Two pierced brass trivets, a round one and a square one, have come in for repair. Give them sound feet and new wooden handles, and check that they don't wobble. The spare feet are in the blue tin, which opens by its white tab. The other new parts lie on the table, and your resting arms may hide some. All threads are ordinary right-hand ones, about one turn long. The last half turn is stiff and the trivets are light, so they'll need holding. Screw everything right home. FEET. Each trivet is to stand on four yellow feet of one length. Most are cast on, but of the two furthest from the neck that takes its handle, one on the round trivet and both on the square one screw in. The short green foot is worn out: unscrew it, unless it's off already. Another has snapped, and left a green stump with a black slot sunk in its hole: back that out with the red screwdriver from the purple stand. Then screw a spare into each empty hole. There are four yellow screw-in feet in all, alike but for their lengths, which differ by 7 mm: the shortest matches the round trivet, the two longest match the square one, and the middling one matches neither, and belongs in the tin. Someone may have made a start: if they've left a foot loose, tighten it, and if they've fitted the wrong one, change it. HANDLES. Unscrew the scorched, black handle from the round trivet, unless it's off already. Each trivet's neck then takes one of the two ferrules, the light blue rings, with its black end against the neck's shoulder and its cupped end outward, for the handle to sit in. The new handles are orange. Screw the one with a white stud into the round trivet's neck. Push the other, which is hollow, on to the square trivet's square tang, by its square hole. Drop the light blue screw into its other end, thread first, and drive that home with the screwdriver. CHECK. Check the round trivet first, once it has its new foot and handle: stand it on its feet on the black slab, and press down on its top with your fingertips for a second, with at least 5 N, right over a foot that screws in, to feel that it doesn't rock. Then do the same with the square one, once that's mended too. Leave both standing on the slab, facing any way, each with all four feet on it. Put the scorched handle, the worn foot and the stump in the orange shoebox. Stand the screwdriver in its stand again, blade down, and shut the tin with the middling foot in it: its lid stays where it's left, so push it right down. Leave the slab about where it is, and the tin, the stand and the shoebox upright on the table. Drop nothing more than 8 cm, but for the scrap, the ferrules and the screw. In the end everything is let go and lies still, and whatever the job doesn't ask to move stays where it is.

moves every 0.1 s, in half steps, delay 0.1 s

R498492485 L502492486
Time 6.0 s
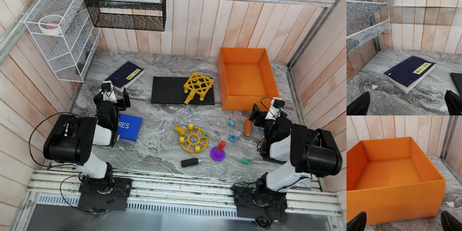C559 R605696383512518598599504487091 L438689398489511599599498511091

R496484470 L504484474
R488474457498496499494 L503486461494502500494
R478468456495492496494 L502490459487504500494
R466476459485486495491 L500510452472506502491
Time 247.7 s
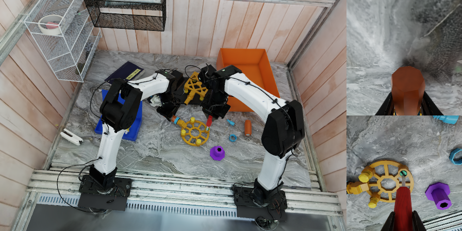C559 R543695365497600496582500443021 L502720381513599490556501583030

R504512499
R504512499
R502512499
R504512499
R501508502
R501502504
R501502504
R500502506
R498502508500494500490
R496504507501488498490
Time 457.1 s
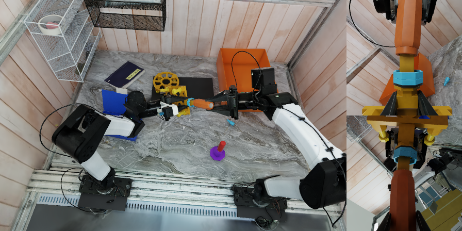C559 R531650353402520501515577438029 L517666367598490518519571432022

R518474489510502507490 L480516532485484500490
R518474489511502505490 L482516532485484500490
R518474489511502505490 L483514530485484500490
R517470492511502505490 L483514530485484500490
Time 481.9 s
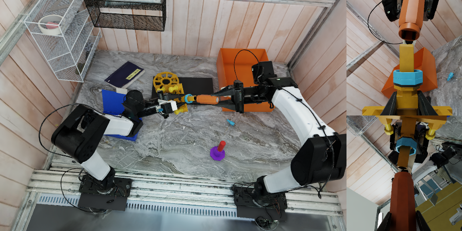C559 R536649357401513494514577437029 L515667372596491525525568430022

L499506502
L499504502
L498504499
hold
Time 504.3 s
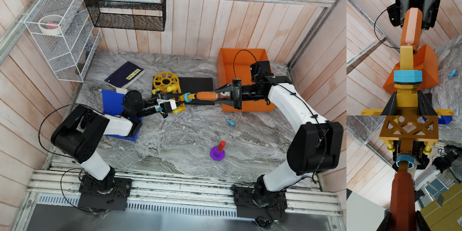C559 R537654365401511496511572431029 L513668373595492529527567430022

R479484479512492503490 L506500495
R479488473510492503490 L506500495
R480488477507492504490 L506500495
R480490482505492504490 L505498497
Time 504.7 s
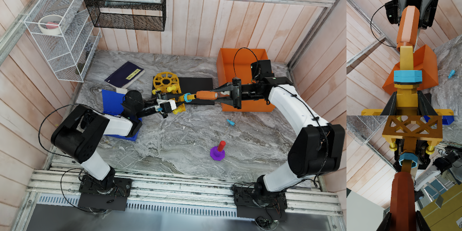C559 R536653364401512497511574433029 L513668373596492528526567430022

R483490487503492503490
R483488489505492504490
R483492489505492504490
R481494488505492504490
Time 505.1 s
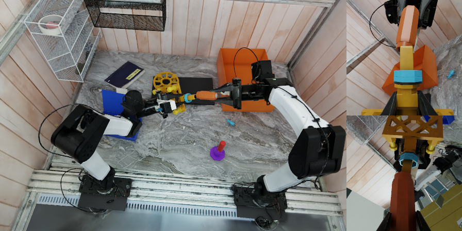C559 R536653364401511497510573432029 L513668373596492528526567430022

R481498488505492504490
R481500488506492502490 L502496499
R483502489503494497490 L502492501
R483504489501498490490 L502490501505500497490
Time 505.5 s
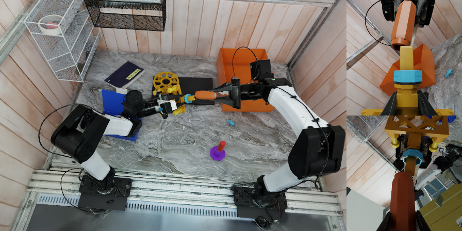C559 R535652364401511496511574433029 L514669373596494528525565428022

R482502491498498485490 L500488500505500497490
R481504492497500480490 L499488502505500497490
R481506492497500476490 L499488502505500497490
R485514495495502476490 L499490502505500497490
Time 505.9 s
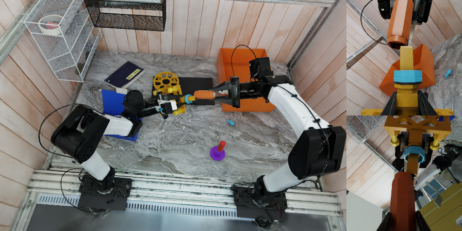C559 R533650363401515495514573433029 L514669372596494527525565428022

R488518497493504473490 L498492501505498497490
R490524499491504472490 L498492501
R492524500492504477490 L498494501
R494528500492502483490 L498494501
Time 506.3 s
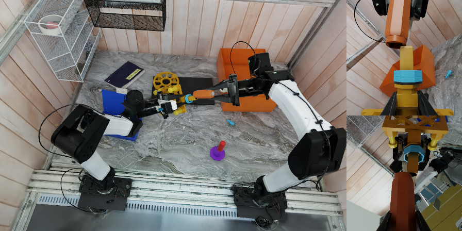C559 R532648363403524497520571432029 L514668372596493527525566429022

R494530500493502488490 L497496503
R494530500493502490490 L497494503
R496528501493500490490 L498494501
R494528500493500490490 L498494501
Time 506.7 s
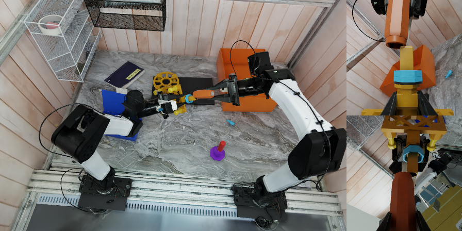C559 R532649363403525497520570432029 L514669372596493527524566429022

R496528501495500490490 L498494501
R496526499494500492490 L498494501
R496524499493500494490 L498492501
R496522499493500494490 L498492501
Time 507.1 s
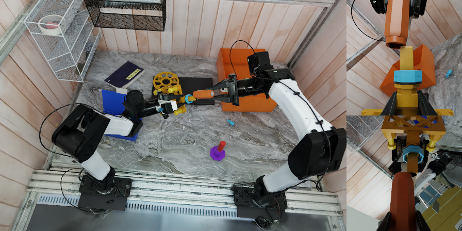C559 R532649363403526497521570432029 L514669373596493527524566429022

R496522499493500494490 L498492501
R496522499493500494490 L498492499
R496522499493500494490 L498492499
R496522499493500494490 L498490499
R496522499493500494490 L498490499
R496522499493500494490 L498492499
R496522499493500494490 L498492499
R496522499493500494490 L498492499
R496522499493500494490 L498492499
R504516495493500494490 L498492499
R510508493493500494490 L500492500
R518504489493500494490 L500492500
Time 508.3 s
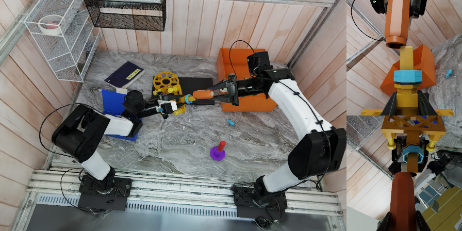C559 R532649363404526497522571433029 L514669372596492527525567430022

R524500488493502496490
R525504493496500501490 L500504500
R527508500500500508490 L499510502495502503490
R527506502502500513490 L500516506491500503490
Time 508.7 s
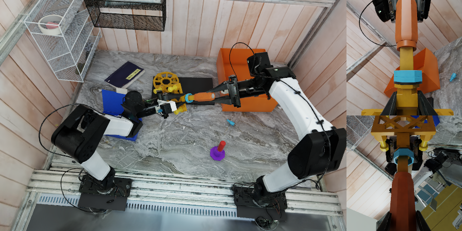C559 R533649360404527494524570432029 L514666371596489525526569432022

R528506504503502518490 L497516510491498503490
R530508503503502520490 L500518508491498503490
R530510505505502520490 L499518510491498503490
R531508507505502520490 L497516512493496504490
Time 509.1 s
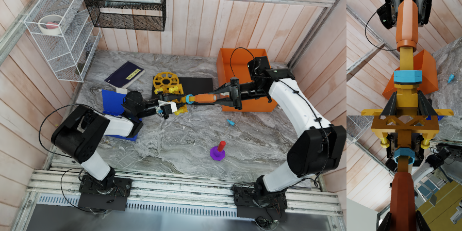C559 R534650359402518491519573434029 L515666370597489524524569432022

R532508505505502520490 L497516510493496504490
R530504505502504513490 L495514509493496504490
R524500503502504509490 L496510507
R516490501502504507490 L496508505
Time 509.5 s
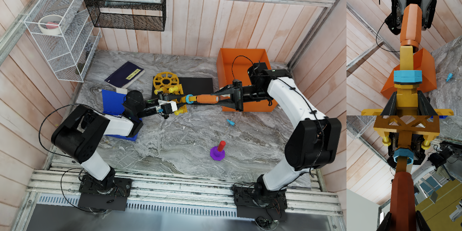C559 R537653360401513491516574434029 L515667372596491526525567430022

R514480502506504508490 L500510500
R513478504506506508490 L503510497
R513478506506506508490 L501510496
R511478505504504507490 L501510496
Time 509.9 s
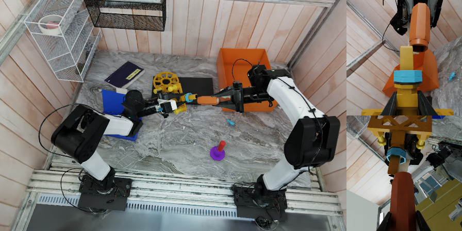C559 R538654360401513491516574435029 L514667372596491527526567430022

R506478500504502507490 L501510496
R502480499504502507490 L501508496
R501484498502502507490 L501506496
R501488498 L501504496
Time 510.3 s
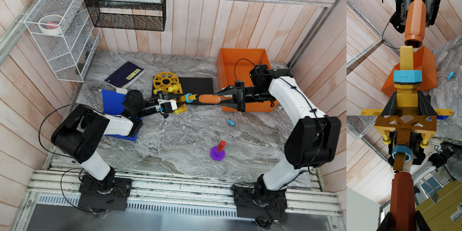C559 R538652361401511493513575435029 L514667372596492527525566430022

R501494498 L501504496
L501502496
R500508500 L501502496
R500508500
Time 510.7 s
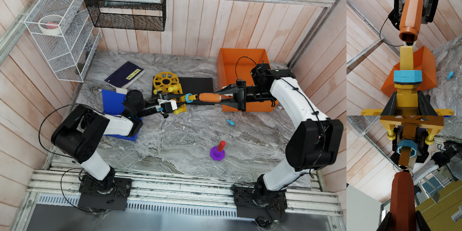C559 R539651360401509493512575435029 L514668372596492527525566430022

hold
hold
hold
hold
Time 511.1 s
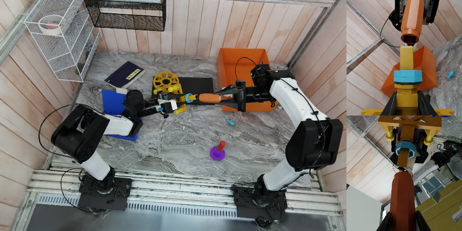C559 R539651360401509493512575435029 L514668372596492527525567430022

R496502501
R491504503501500496490
R486504504
R483504508
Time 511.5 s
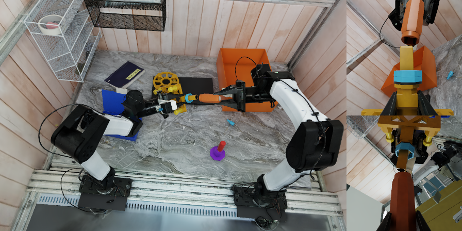C559 R538651361401509494511575434029 L514668372596492527525567430022

R483508508
R483510508
R485510510504500495490
R485512508504500495490
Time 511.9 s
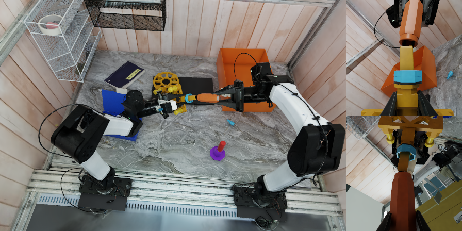C559 R537652361401509494511574434029 L514668372596492527525567430022

R488508507504500493490
R490506505504500493490
R493504504504500493490
R493504504506500495490
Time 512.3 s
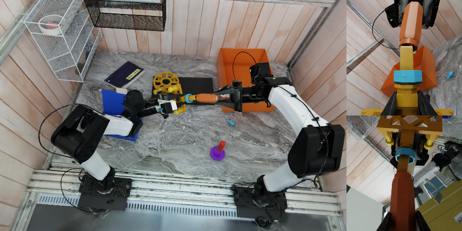C559 R536653362401509494511574433029 L514668372596492527525567430022

R491500508506500495490
R491494510506500495490
R492490512
R492484514
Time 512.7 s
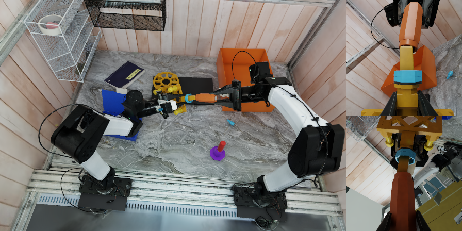C559 R536653362401511494512573433029 L514668372596492527525566430022

R492486514505500497490
R494492513
R494494507
R491494502506500500490
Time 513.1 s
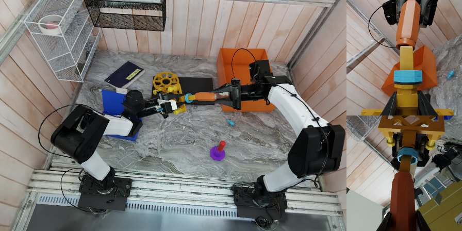C559 R535652363401511494512573433029 L514668373596492528526566430022

R490496497506500500490
R488496490508500500490
R491496495506500500490
R493494502
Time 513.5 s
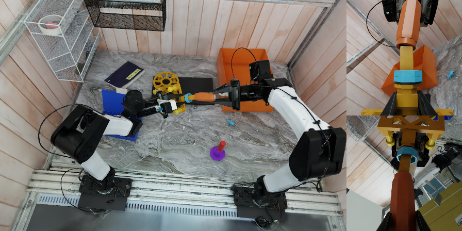C559 R534652361401512495512574433029 L514668372596492527525567430022

R496494507
R497492510506498502490
R495496509506498502490
R495498509506498502490
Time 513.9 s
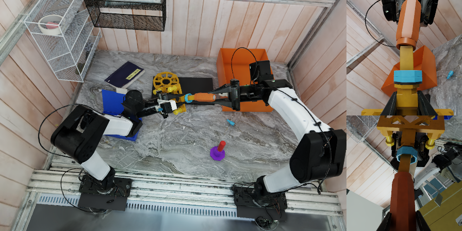C559 R534651362401512495512573433029 L514668372596492527525567430022

R493502508506498502490
R493504508506498502490
R491504508506500495490
R490504505501500490490
R488504507500502485490
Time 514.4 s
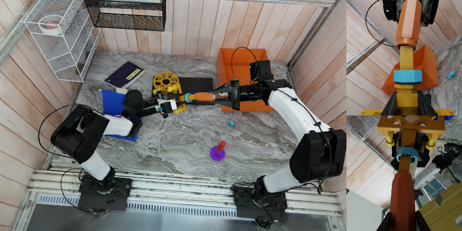C559 R534652362401513495513573433029 L514667373596492527526567430022

R490500507499502481490
R490500507497502480490
R491502508495502480490
R492502506495502480490
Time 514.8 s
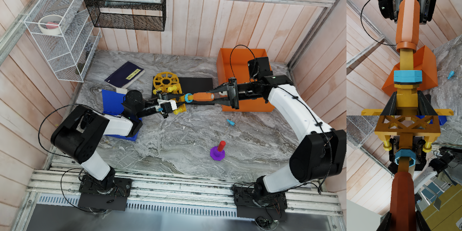C559 R532651362403523497519570431029 L514667373596492527526567430022

R492504506495502480490
R494506507498502487490
R496508507498500491490
R496508507
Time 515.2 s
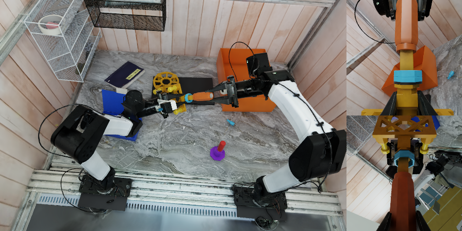C559 R532651362404529497522568430029 L514667372596492527525567430022

R498506508
R498506508
R498506508
R498504506
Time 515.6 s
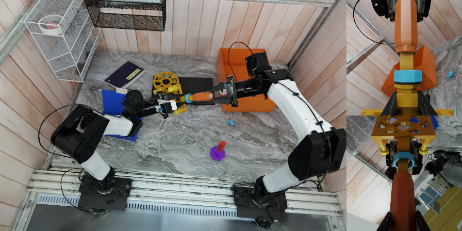C559 R531651362405530497524566429029 L514668372596492527525566430022

R501502504
hold
hold
hold
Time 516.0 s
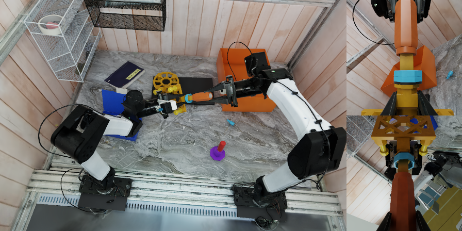C559 R531651362405531496524567430029 L514668372596492527525566429022

hold
R500502508500500500508
R497504516
R494508515
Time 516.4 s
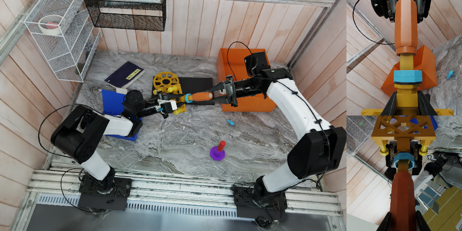C559 R531651363405531496524567429029 L514668373596492528526566430022

R492510512
R488512511 L502498494
R488514511 L501498496
R486516513 L501498496
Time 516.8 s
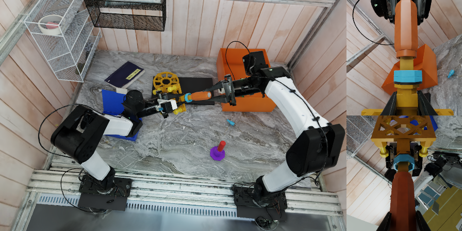C559 R530652364405531496525566429029 L514668373595492529526566430022

R486518513 L502498494
R486520513 L502500494
R485520514 L501500496
R488516511
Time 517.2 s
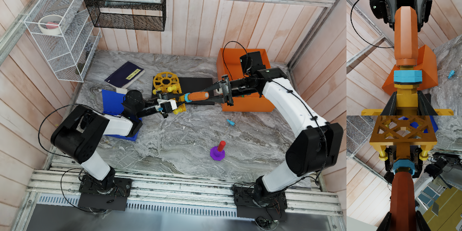C559 R528654365405531495525566430029 L514668373596492528526566430022

R493514510
R497510510
R498510508
R498510508
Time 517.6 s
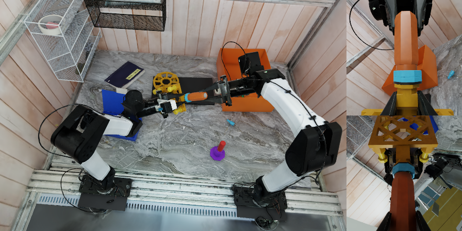C559 R527654365405531495525566429029 L514668373596492528526566430022

R498510508
R498506508
R500504506
R501502504
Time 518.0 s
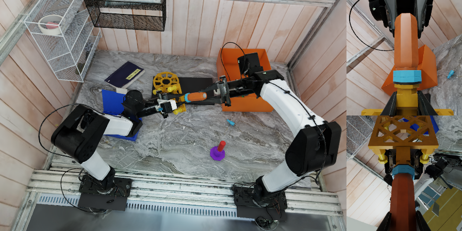C559 R527655365405531496525566429029 L514668373596492528526566430022

R501502504
hold
hold
R497504503
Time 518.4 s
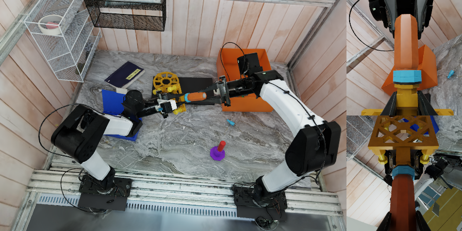C559 R527655365405530495525566429029 L514668373596492528526566430022

R493506504
R490510505
R491512510
R493512508 L503498497
R494510507 L504496495
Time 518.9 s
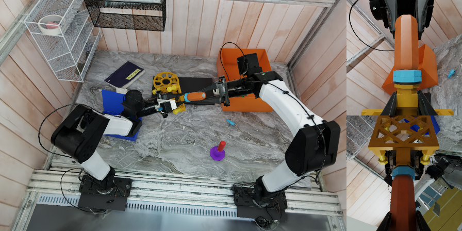C559 R526656366405530496524566429029 L513668373596493529526566430022

R494510505 L504496495
R494508505 L504496495
R494508505 L504496493
R494508505 L504496493
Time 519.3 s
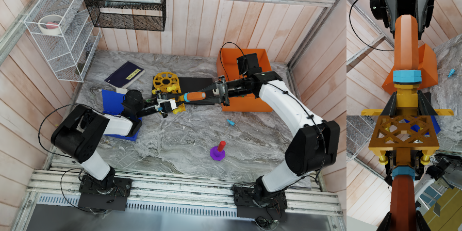C559 R526656366405529496523566429029 L513668374595493529526566430022

R494508505 L504496495
R495508503 L504496495
R495508503 L504496495
R495508503 L504496495
R495508503 L504496495
R495508503 L504496493
R495508503 L504496493
R495508503 L504496493
R495508503 L504496495
R498504501 L504496493
R500500500 L504496493
R500500500502500499520 L504496495
R498500499502500499520 L504496493
R499498496500500500512
R498496491 L492500512
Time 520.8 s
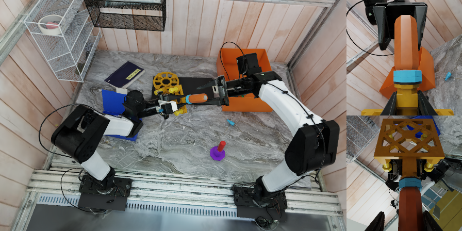C559 R526657368405531498524567430048 L515668371597492525524567429022

R501496490 L492502512500494500490
R501494490 L492500512500494500490
R501494490 L492500512500494500490
R501494490 L492502512
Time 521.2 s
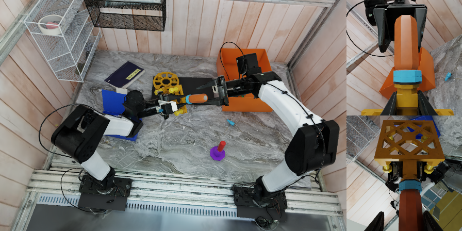C559 R526657368405531498524568430048 L515668371597492525524567429022

R514488487 L495500509
R529482488 L495502509
R556472485 L495502509
R577460485 L495500509
R577478485515496500500 L498500508
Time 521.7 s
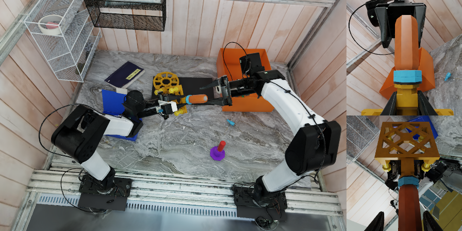C559 R533654368405532500523569431048 L515668371597492524523567430022

R566508480525492499500 L498502506
R558546480546490493495 L498500506
R559566484566490488495 L498500506
R563582491585490479495 L499502504
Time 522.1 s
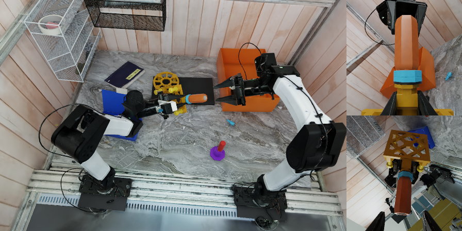C559 R543659367406535505526579444044 L515668371596492525524567430022

R566580501606490473495
R566582511619486464495
R568588518623484457500
R570592525622482448500
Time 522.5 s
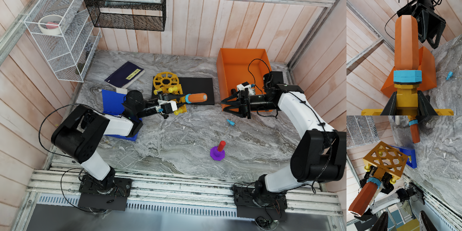C559 R553675366411542520539591486039 L515668372596492526525567430022

R571592527621480442500
R573592530617476434500
R573592530615474429500
R574590530610470424500
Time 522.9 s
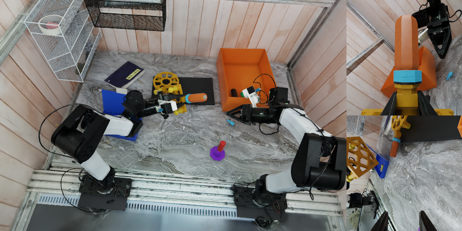C559 R563692367421550536561571534039 L515668372596492526525567430022

R574590530603470420500
R568578530589470424500
R560574528575472430500
R546554522553478447500
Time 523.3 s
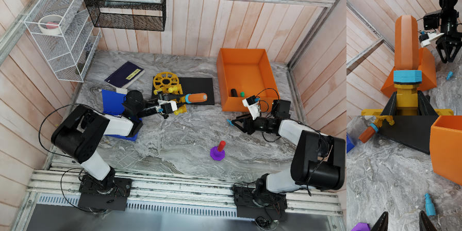C559 R573706370434556550571526565039 L515668372596492526525567430022

R535536516539484459500
R522516511524490476500
R513510506515494486500
R508510500504496493500
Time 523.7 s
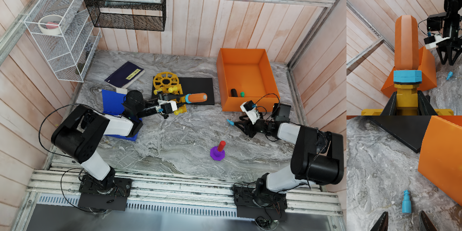C559 R576710372440557556569502572039 L515668372596492526525567430022

R506512495
R504512493
R504510493
R502508494
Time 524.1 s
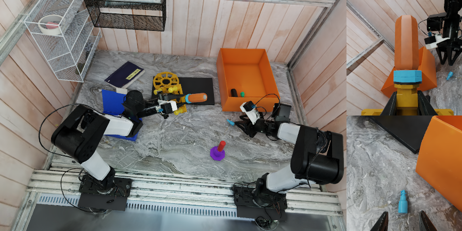C559 R577710372440558556568500573039 L515668372596492526525567430022

R500508494
R500506494
R499504496
hold
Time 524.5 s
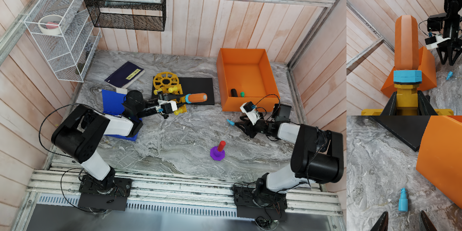C559 R577711372440558555568501573039 L515668372596492526525567430022

hold
hold
hold
hold
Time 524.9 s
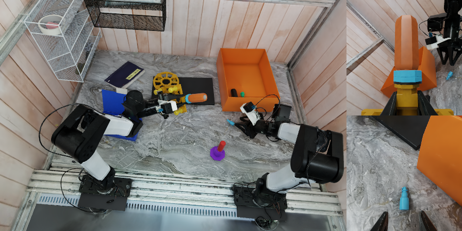C559 R577711371440559555568502573039 L515668372596492526525567430022

R496506505 L500502500498502499505
R491516508 L500502500496506501500
R488530513502502501500 L501506498489512501500
R487536517 L501508496484518499500
R485536516 L504508495479524500500
